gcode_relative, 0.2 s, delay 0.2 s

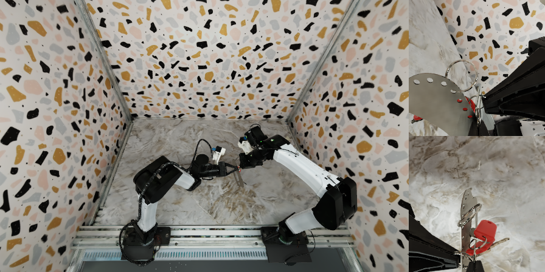R 269 -125 166, 18 30 -94, 25 -94 -25, 1. L 263 -94 148, 14 -99 -8, -39 -13 91, 2. Camera -144 77 874, 64 -3 -76, -1 -100 3

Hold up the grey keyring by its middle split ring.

T1 G91 G1 X1.1 Y-1.6 Z0.1 A-0.3 B-0.2 C-0.1 S0.0
T2 G91 G1 X0.5 Y-0.5 Z0.4 A0.0 B0.0 C0.0 S0.0
